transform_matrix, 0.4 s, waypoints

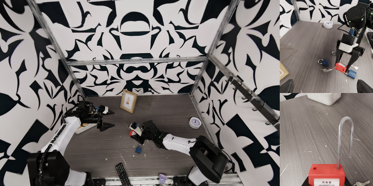R 269 35 121, 30 80 -52, 92 -39 -6, 38. L 312 160 262, 15 -93 -33, -99 -17 1, 91. Camera -62 -17 877, 70 0 -72, -2 -100 -2
right matrix: 0.253 0.918 0.304 0.269 0.461 -0.391 0.797 0.035 0.850 -0.061 -0.522 0.121; gripper: 0.038
left matrix: 0.070 -0.986 0.154 0.312 -0.326 -0.169 -0.930 0.160 0.943 0.015 -0.333 0.262; gripper: 0.091

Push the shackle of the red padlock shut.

right matrix: 0.056 0.985 0.162 0.283 0.210 -0.170 0.963 0.025 0.976 -0.020 -0.217 0.186; gripper: 0.000
left matrix: 0.028 -0.998 0.052 0.314 -0.209 -0.056 -0.976 0.110 0.978 0.017 -0.210 0.274; gripper: 0.092
